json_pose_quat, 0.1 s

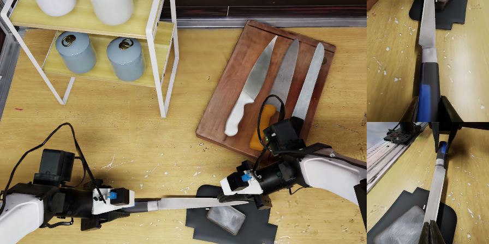R 206 -59 54, -25 84 -48, 96 29 2, 0. L 184 168 35, 10 -71 -70, -99 -8 -6, 26. Camera -3 -5 855, 44 5 -90, 3 -100 -4
{"right": {"position": [0.206, -0.059, 0.054], "rotation": [0.403, -0.509, -0.696, -0.309], "gripper": 0.000}, "left": {"position": [0.184, 0.168, 0.035], "rotation": [0.243, 0.671, -0.632, 0.303], "gripper": 0.026}}

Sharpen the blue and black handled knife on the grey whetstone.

{"right": {"position": [0.204, -0.060, 0.047], "rotation": [0.405, -0.512, -0.694, -0.304]}, "left": {"position": [0.182, 0.167, 0.037], "rotation": [0.258, 0.675, -0.625, 0.293], "gripper": 0.000}}
